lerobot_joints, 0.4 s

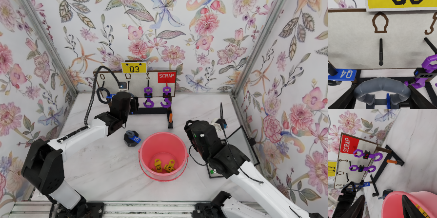R joints 41 52 57 -38 26 84, 262 -174 290, 85 16 -50, -38 -46 -80, 55. L joints -32 95 71 0 -30 -12, 460 124 260, 94 3 -34, 3 -100 -1, 75. Camera -130 -55 880, 64 0 -77, 0 -100 1
{"right_j1.pos": 40.6, "right_j2.pos": 51.8, "right_j3.pos": 56.5, "right_j4.pos": -38.2, "right_j5.pos": 25.7, "right_j6.pos": 83.7, "right_grip.pos": 58, "left_j1.pos": -31.6, "left_j2.pos": 94.8, "left_j3.pos": 70.9, "left_j4.pos": -0.3, "left_j5.pos": -30.4, "left_j6.pos": -12.4, "left_grip.pos": 80}

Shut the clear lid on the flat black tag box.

{"right_j1.pos": 31.0, "right_j2.pos": 54.5, "right_j3.pos": 61.3, "right_j4.pos": -52.9, "right_j5.pos": 24.7, "right_j6.pos": 83.2, "right_grip.pos": 59, "left_j1.pos": -31.6, "left_j2.pos": 95.2, "left_j3.pos": 71.7, "left_j4.pos": -0.3, "left_j5.pos": -30.8, "left_j6.pos": -12.6, "left_grip.pos": 35}
